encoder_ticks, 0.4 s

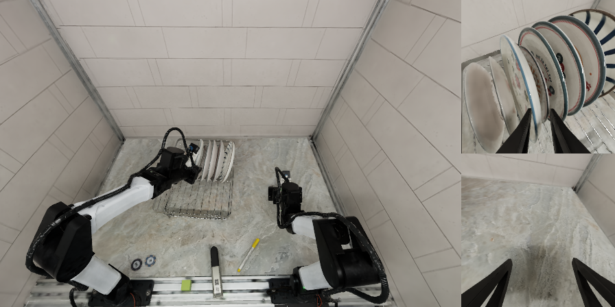R joints 5 88 24 32 14 -1, 376 -313 56, 84 -16 -52, -10 -98 14, 91. L joints -26 95 66 -9 3 4, 418 74 157, 66 -41 -63, -54 -84 -2, 27. Camera -52 -61 806, 65 -1 -76, -1 -100 1
2104,3049,2321,2410,2203,2034,91,1747,3134,2796,1950,2085,2091,27

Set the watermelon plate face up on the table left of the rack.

2104,3049,2321,2410,2203,2034,91,1786,3135,2783,1976,2133,2091,17
